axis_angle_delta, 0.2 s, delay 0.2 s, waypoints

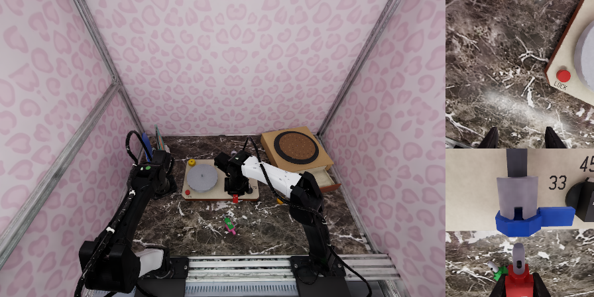R 271 8 109, -2 1 -100, -3 -100 -1, 22. L 254 304 175, 25 11 -96, 42 -91 1, 42. Camera -115 61 888, 65 0 -76, -1 -100 -1

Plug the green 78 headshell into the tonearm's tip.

right position: -0.2 -0.1 0.4; rotation: -0.49 0.71 -0.51 0.7; gripper: 1.9
left position: -0.1 0.0 0.0; rotation: 0.43 -0.44 0.78 0.4; gripper: 4.3
